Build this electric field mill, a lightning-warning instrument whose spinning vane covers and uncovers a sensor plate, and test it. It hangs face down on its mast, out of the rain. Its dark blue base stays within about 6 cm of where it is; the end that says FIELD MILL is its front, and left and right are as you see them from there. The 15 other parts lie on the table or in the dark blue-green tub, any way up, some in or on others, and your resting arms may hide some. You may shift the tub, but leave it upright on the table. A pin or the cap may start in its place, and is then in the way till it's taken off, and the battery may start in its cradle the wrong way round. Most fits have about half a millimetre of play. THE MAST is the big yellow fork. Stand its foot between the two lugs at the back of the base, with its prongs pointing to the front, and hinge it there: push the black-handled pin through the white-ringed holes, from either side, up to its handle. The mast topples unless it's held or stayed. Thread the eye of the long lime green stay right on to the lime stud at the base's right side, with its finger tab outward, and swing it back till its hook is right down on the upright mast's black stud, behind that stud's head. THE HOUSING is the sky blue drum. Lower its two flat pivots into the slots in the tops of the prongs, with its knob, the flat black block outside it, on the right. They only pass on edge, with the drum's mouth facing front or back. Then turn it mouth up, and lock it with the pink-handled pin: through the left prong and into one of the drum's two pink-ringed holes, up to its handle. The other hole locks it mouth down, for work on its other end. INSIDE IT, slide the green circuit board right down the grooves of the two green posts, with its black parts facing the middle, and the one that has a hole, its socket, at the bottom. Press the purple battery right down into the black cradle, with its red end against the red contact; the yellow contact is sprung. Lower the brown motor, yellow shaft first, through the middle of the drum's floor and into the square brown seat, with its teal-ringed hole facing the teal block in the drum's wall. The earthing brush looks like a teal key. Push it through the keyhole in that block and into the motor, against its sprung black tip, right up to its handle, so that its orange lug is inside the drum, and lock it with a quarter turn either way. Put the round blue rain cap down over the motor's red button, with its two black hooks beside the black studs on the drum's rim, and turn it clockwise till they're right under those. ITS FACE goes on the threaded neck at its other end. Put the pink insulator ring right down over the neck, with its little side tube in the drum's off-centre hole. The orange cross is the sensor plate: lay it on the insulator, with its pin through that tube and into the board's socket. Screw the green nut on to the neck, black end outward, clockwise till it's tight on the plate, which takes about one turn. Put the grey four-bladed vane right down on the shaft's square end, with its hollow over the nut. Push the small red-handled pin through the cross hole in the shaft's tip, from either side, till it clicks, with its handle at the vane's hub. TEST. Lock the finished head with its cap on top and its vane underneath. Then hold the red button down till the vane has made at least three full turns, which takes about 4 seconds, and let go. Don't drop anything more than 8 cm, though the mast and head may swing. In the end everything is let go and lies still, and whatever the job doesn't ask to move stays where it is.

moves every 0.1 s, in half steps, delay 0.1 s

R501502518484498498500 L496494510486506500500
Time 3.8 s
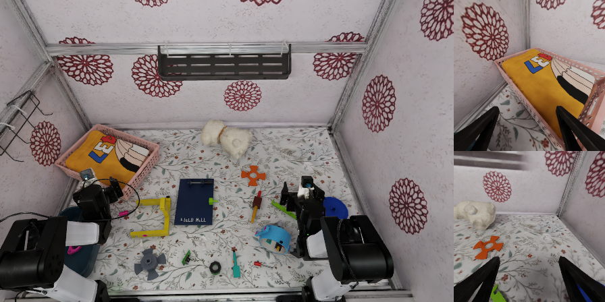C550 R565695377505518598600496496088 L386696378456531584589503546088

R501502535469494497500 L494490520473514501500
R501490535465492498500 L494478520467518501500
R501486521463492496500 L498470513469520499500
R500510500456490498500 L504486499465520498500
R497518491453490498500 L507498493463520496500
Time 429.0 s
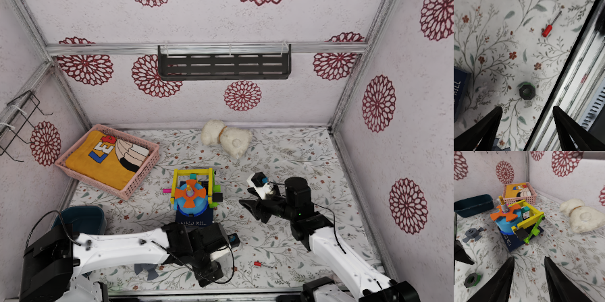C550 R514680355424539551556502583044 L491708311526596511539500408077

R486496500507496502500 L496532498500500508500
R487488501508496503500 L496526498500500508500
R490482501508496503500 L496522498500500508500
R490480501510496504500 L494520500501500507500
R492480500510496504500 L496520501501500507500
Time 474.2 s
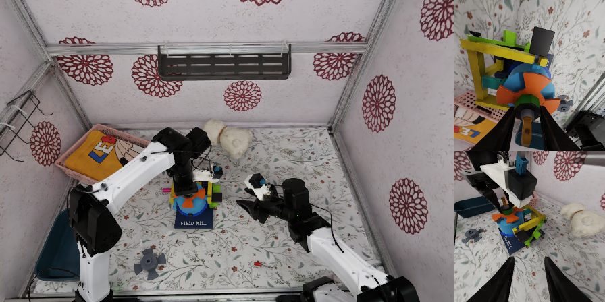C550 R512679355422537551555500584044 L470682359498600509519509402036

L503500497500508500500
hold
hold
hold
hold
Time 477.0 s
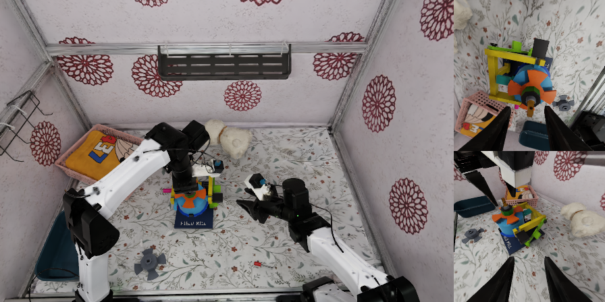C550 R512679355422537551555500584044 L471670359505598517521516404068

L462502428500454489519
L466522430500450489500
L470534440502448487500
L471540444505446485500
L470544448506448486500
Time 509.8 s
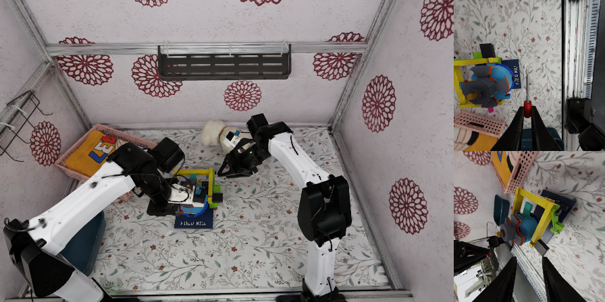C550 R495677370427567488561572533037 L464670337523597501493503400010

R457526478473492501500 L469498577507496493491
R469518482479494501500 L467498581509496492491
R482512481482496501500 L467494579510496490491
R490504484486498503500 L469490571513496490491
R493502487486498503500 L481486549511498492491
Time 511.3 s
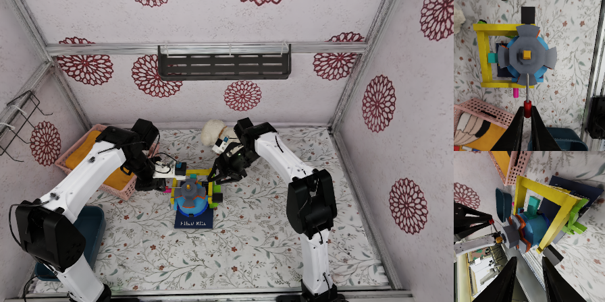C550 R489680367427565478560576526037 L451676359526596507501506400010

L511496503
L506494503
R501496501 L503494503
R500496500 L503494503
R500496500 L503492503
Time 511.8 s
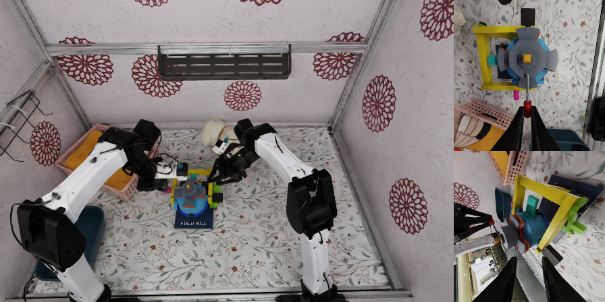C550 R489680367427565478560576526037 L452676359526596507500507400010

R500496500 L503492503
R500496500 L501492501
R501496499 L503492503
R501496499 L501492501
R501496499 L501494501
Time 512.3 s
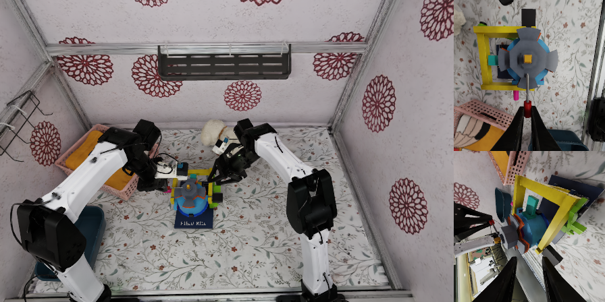C550 R489681367427565478560576526037 L452676359527596507502506400010

R500494500 L501494501
R500494500 L501494501
R500494500 L500494503
R500494500 L501494501
R500494500 L500494500
R500494500
R501496501
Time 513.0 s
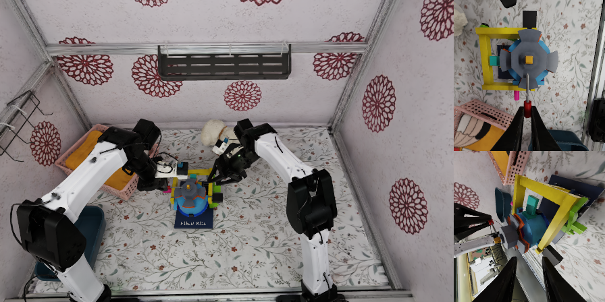C550 R489680367427565478560576526037 L453676359527596507502507400010

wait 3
L501498499
hold
L506498497
L509498497
L510498499
L508500500
L507500502
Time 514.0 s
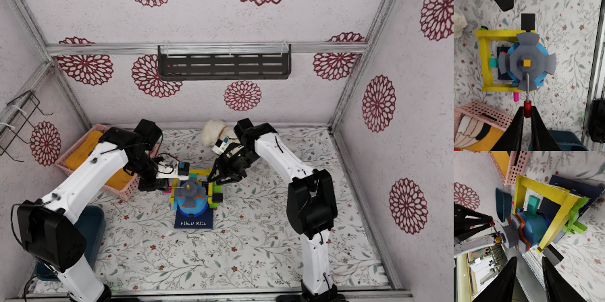C550 R489680367427565478560576526037 L454675358527596507501507400010

L507502502
L504502502
L503502500
L501504501
L501504501
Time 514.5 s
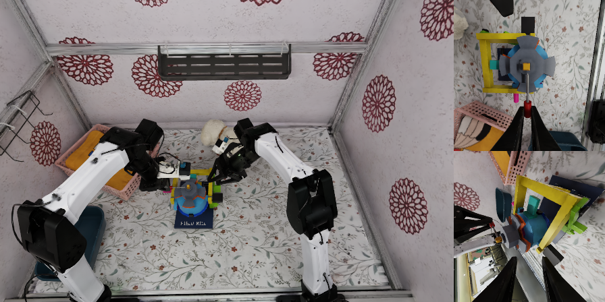C550 R489680367427565478560576526037 L455675358528596508502507400010

L500504503
L500504503
L499504501
L499506501
L499506501
L499506501
L500506500
L500506500
L499506501
L499504501
L499504501
L499504501
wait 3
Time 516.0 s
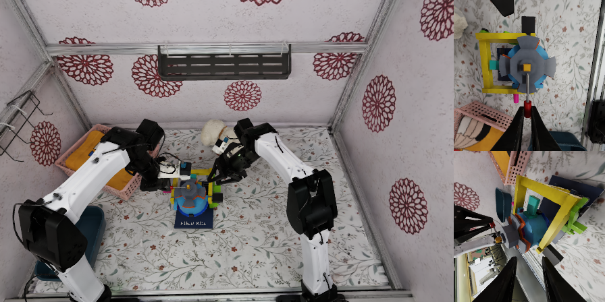C550 R489680367427565478560576527037 L455675358527596507502507400010

hold
L503500500
hold
L506502500
L507500499
L508500500
L507500502
L507500502
L507498502
L510498502
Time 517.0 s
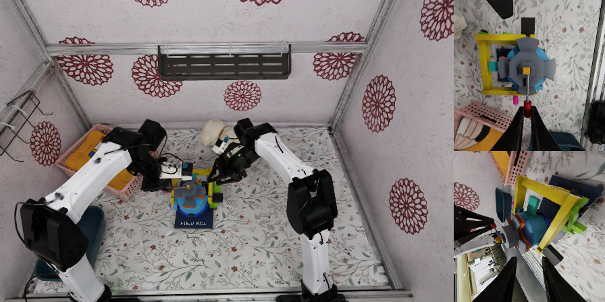C550 R489680367427565478560576527037 L456676358527596507502507400010

L511498500
L513500499
L511500500
L508500500
L506500500
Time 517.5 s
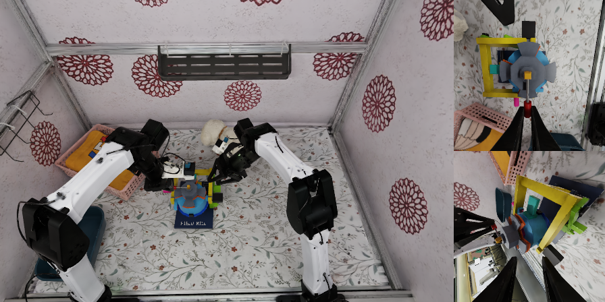C550 R489680367427565478560576527037 L458675359527596508502507400010

L504500499
L504500499
L504500499
L504500499
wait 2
L507500499
L510500499
L513500499
L516500499
L516500499
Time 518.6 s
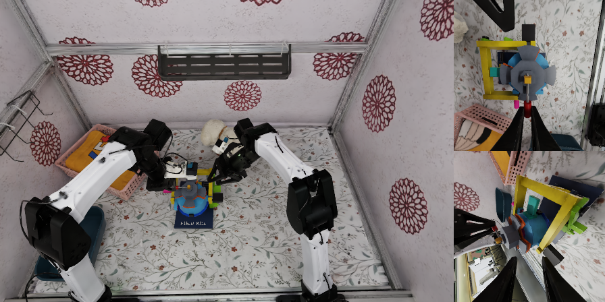C550 R489680367427565478560576527037 L460675358527596507502507400010

L514500500
L514500500
L514500500
L514500500
L514500500
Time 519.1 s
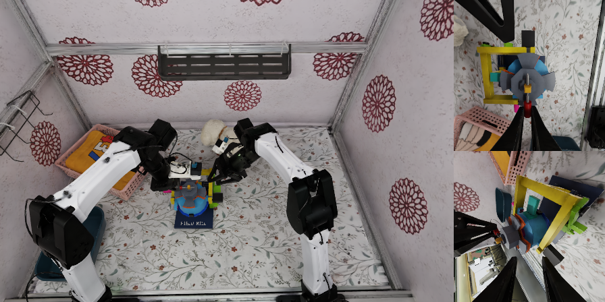C550 R489680367427565478560576527037 L463675358527596507502507400010

L511500500
L511500500
L510500502
L510500502
L508500500
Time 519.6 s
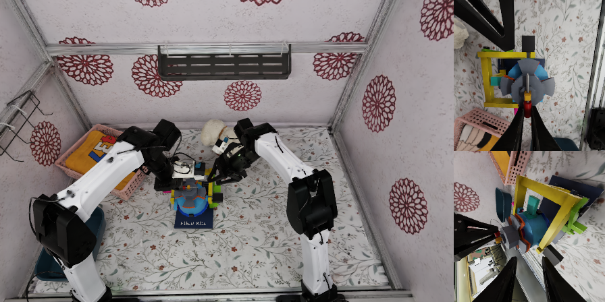C550 R489680367427565478560576527037 L465675359527596507502507400010

L508500500
L510500502
L511500500
L511500500
L510500502
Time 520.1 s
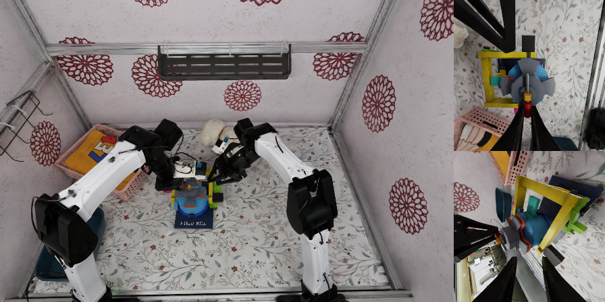C550 R489680367427565478560576527037 L465675359525596508502507400010

L510500502
L510500502
L510500502
L508502500
L508500500
L508500500
L508500500
L508500500
L508500500
L508502500
L500500500500500500491
hold
L499498499
L497498500
L494498500
L494496500
L492496500
L490494498
L489494500
L486492500
L486492500
L486492500
L486492500
L486492500
L487492498
L489492497
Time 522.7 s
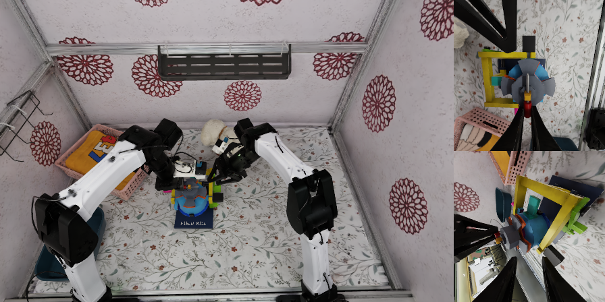C550 R489680367427565478560576527037 L465675359526596507502507400010

L492492497
L493492498501500501521
L493494498501500501521
L494494500501498501517
L490500498
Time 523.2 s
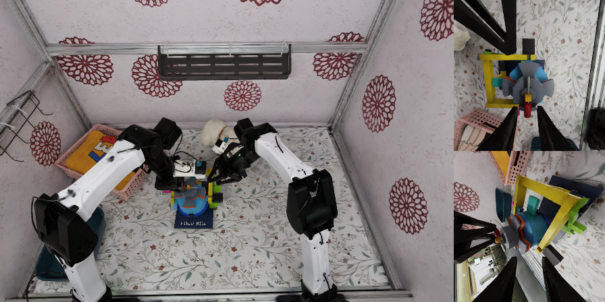C550 R489680367427565478560576527037 L466674359527596507501507400029

L489500500
L489500500
L492500500
L492500500
L493500498
L496502498
L497502497
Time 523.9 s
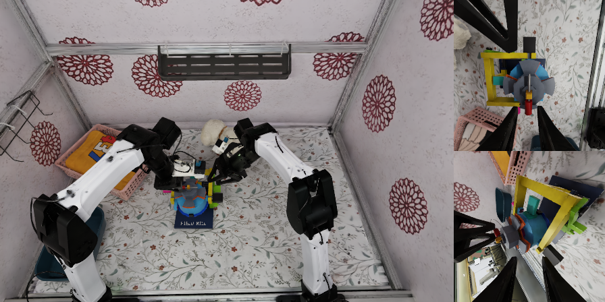C550 R489680367427565478560576527037 L465674359526596508502508400029

L499504499
L500506497
L500506497
L501504499
hold
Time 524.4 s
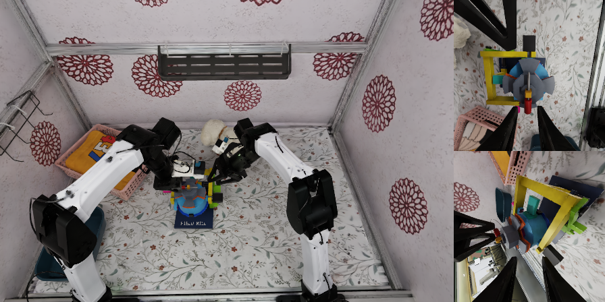C550 R489680367427565478560576527037 L464674359525596508502508400029

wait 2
R504470493497500503500 L487488498
R507442485494500506500 L476476495497500500500
R507436482494500506500 L472472494
R509426472493500510500 L472464505503504492500
R512418466490500513500 L474464511509508486500
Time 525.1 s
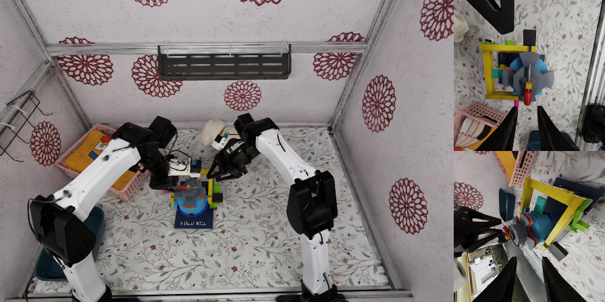C550 R489673367427564478559576526037 L460672359524597507505506400029

R514400462491500517500 L476460518512510480500
R509412469495500515500 L490466513510510482500
R515426466492500527500 L494492523515514472523
R521440466488500539500 L494514534522518462523
R529464472483502549500 L484530541529520455512
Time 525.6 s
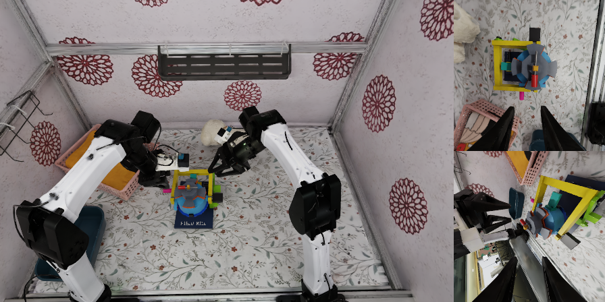C550 R491662363421556476551583522037 L454671361534593510504509401051

R530484479483504555500 L482526551539520451500
R529498486492506558500 L486516549548524451500
R527502493500506561500 L488508548555526453500
R524514502506508555500 L488502537555524459500
R521526508507508548500 L488500525552522464500
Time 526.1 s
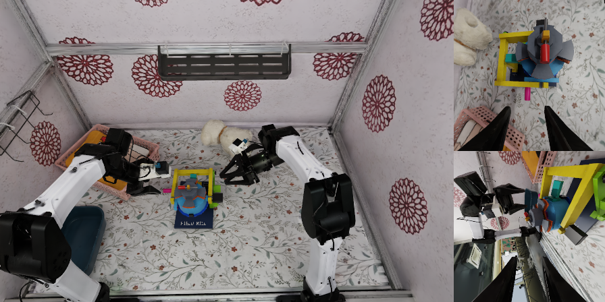C550 R499668362407529476528596507037 L444681365556580523504525403052

R518532507508508540500 L490496518546520470500
R512540513506506533500 L488496514543516475500
R507554519505504528500 L484498510539510480500
R504568524504504524500 L482504504534508481500
R499574540507504521500 L496508501527508485500
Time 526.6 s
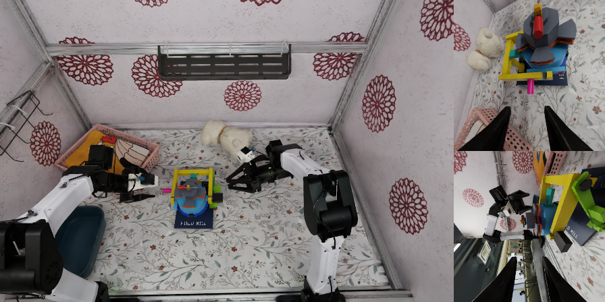C550 R501679364403514480512599508037 L438687364566567534506541409052

R497564555515506522500 L513512502521510488500
R494546566521506522500 L524514499516512490500
R496526548515504519500 L521504502513510490500
R497520508503502514500 L518494505511510492500
R498518477494500511500 L514488506510508493500
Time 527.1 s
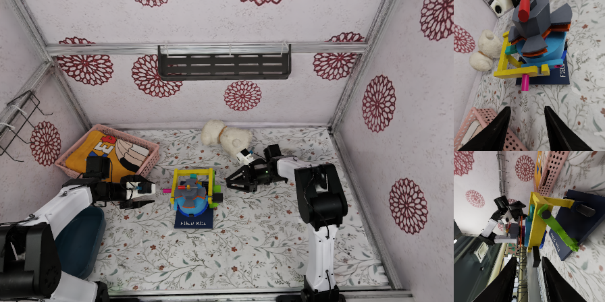C550 R500690373402508484505598517037 L438691363568563537506546411052

R499518462489498508500 L514490503507508493500
R498498472494498508500 L513490502506508494500
R498482477500498508500 L513492502506508494500
R495476477503498509500 L511494500504506496500
R495478472501498510500 L507496502503504497500
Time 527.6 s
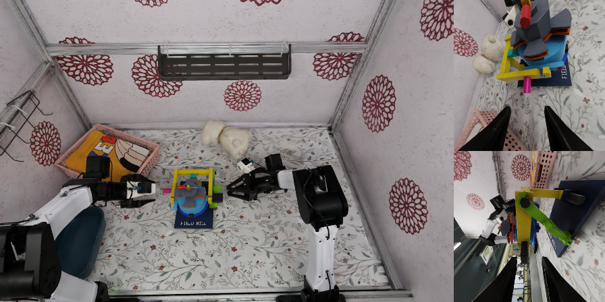C550 R501696369401506484505600509037 L439690364570561537505548412052

R495482472500496508500 L504500502
R493482473500496508500
R493480476503496509500
R493480476503496509500
R495478477504496507500
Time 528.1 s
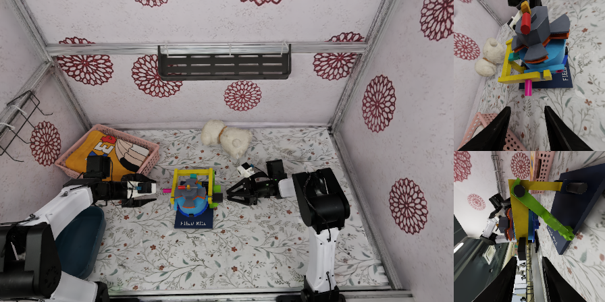C550 R501698365401505484504600505037 L440689364571560537505549413052

R495476483504496507500
R496474487506496506500
R497474489507496507500
R497478486506496506500
R497480486506496506500
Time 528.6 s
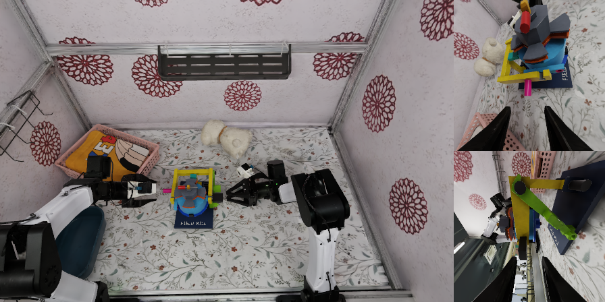C550 R501697365401504484503600505037 L440689364571560537505548413052

R497482489504496504500
R497486494
R500492497
hold
hold
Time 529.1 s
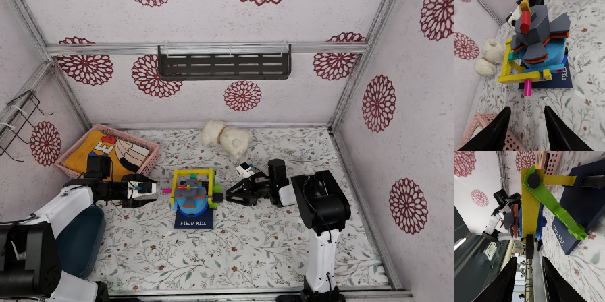C550 R500694363402502482501600507037 L440689364571560537505548413052

hold
R500504500
R500504500
R499504501
R499504501
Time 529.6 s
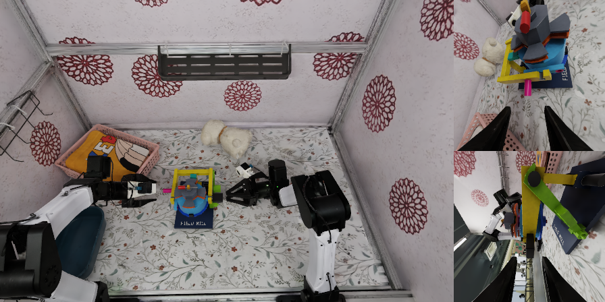C550 R500694363402502482500600507037 L440689364571560537505548413052

R499504501
R499504501
R499506501
R499506501
R501506501
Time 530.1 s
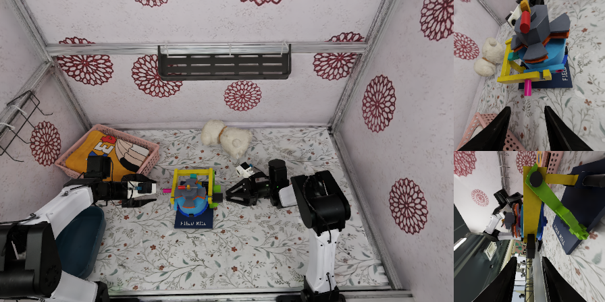C550 R500694363402502482500600508037 L440689364571560537505548413052

R501508501
R501506501
R501506501
R501506501
R501506501
R482508498499500499489 L517510506489500500500
R469508497499498499489 L529518511480500500500
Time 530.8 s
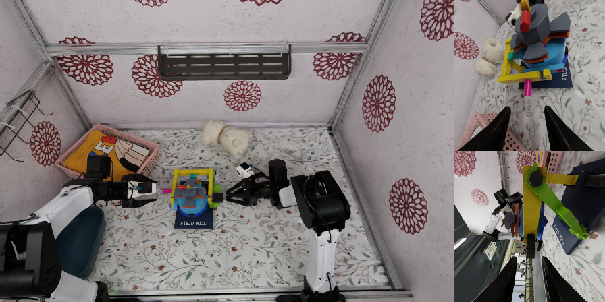C550 R500694363402502482501600507032 L440690364571561536504547412052

R465504495500498500494 L532520513477500500500
R466500496 L525516515480496500500
R475494499501500501500 L518512513484496501500
R477490502 L515510513486496500500
R483490502 L510506510492496500500
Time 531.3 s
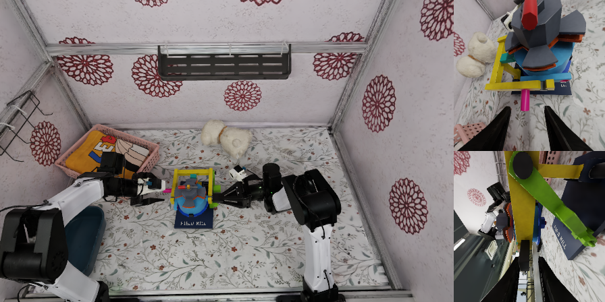C550 R494696361402502480501600505026 L446694366571565528503536407052

R486492503 L508506509494496500500
R487494504503500500500 L510504507
R486496503 L513506510
R487496504 L508504511
R491496505 L507504510
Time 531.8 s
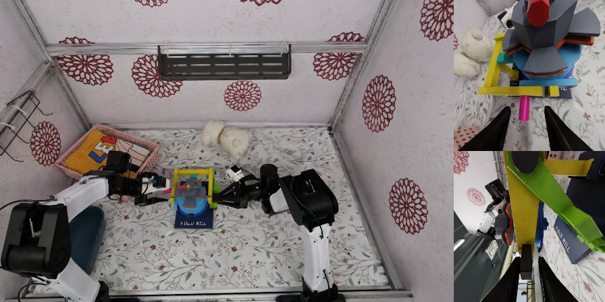C550 R492696360402502479501600505026 L449696367571566526504532406052

R494494508 L507504510
R494494508 L507504507
R496494507 L504504504
R496494507 L501504504
R496494507 L499504501
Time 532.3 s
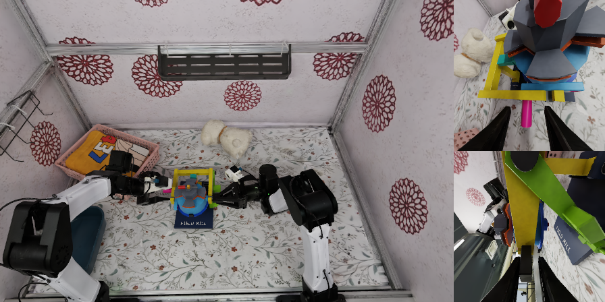C550 R491696361402502479501600505026 L450696368571566527505534406052

R497496506 L499504501
R498498504 L500504500
L500504500
L499504499
L499506499
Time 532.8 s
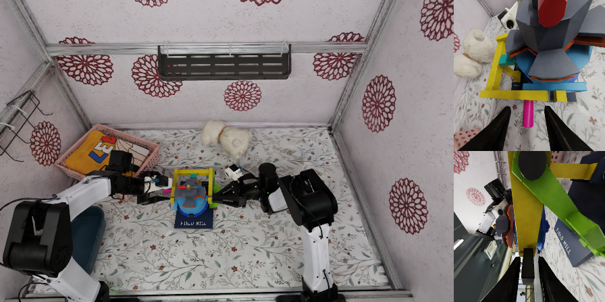C550 R491695361402502479501600507026 L450696368571565528505534406052

L499504499
hold
hold
hold
L497500500500500500460
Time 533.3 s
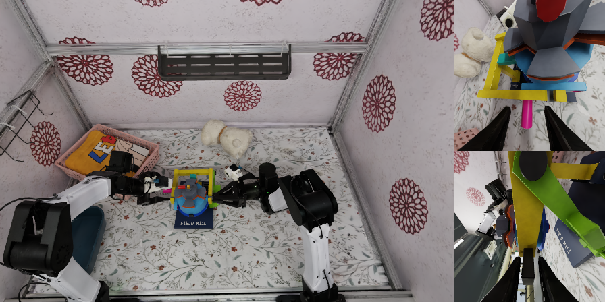C550 R491695361402502479501600507026 L450697368571565527505534406052

L494500500499500499460
L494500500499500499473
L499500499499502499492
L499500499499502499493
L499500499499502499493
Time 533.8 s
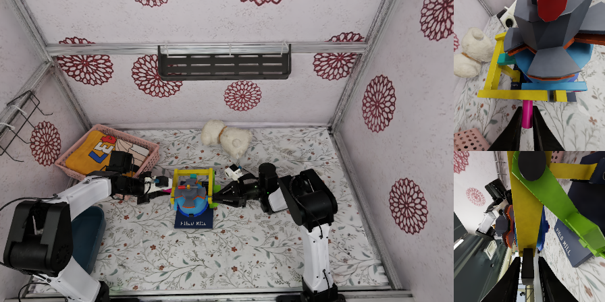C550 R491695362402502479501600507026 L450697368571565527505534406014

hold
hold
hold
hold
hold
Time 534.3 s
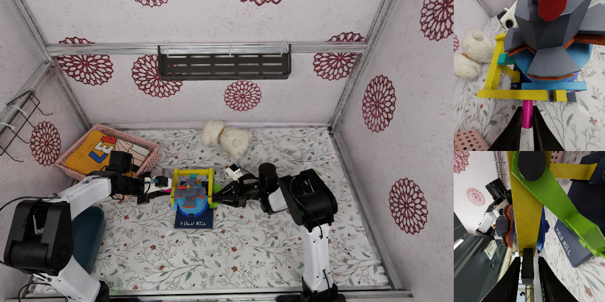C550 R491695362402502479501600507026 L450697368571565527505534406014

hold
hold
L494498500501500501508
L490498501
L484498501
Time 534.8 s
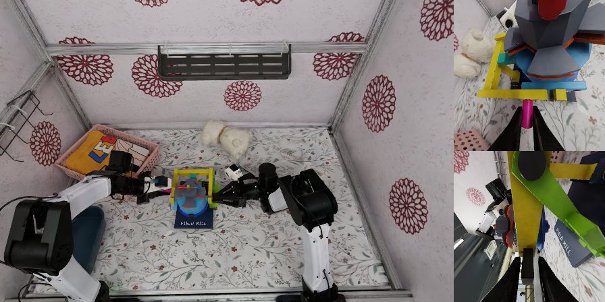C550 R491695362402502479501600507026 L449697368571565526505533406014

L484498501
L484498501
L487498501
L487498501
L487498501
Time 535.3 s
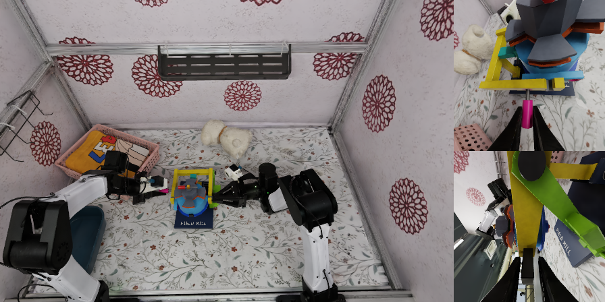C550 R491695362402502479501600507026 L445697368571566527505533406014

L493498501
L496498501
L501496501
L501496501
L501496501
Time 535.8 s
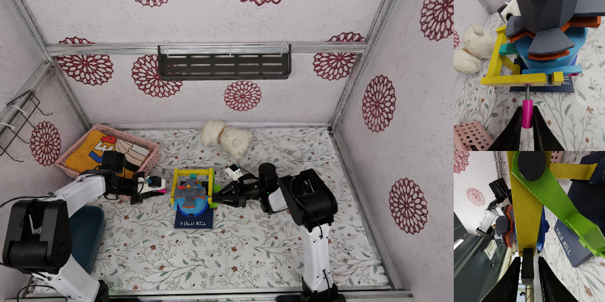C550 R491695362402502479501600507026 L444697368571566527505533406014

L501496501
L501496501
L501498501
L503496503
L503498503
L501498501
hold
R500500500500500500479
R500502500500500500479
R501500501499500499491
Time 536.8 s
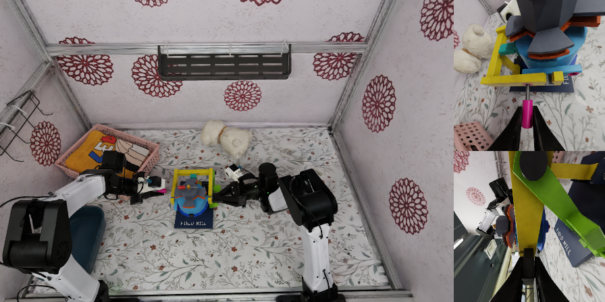C550 R491695362402502479501600507014 L444697368571566526504533406014

R501502501499500496492
R501502501497502494492
R503496497496508496492
R503496494494508497490
R503496494494508497490
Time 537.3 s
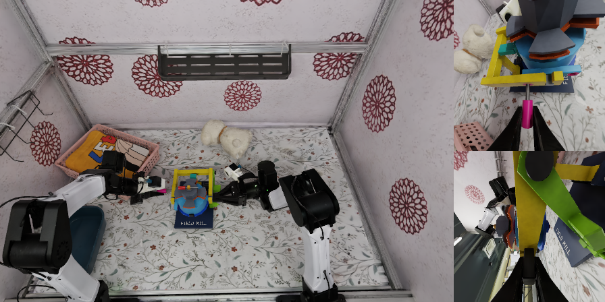C550 R491695362402503479501600509014 L444697368571565526504533406014

R503496494494506497490
R503496494494506497490
R503496494494506497490
R503496494494506497490
R504496496496504498490
